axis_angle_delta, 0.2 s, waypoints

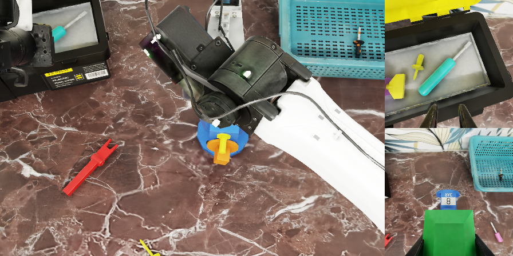R 365 -44 278, 68 -11 -73, -10 -99 5, 50. L 478 272 175, 62 -5 -78, -3 -100 4, 27. Camera 7 -2 857, 41 1 -91, 0 -100 -1

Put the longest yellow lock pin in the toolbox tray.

right position: -0.2 -0.3 0.0; rotation: 0.88 -0.47 0.00 1.8; gripper: 0.8
left position: -4.5 -1.6 -0.4; rotation: -0.15 0.63 0.76 7.0; gripper: 2.8
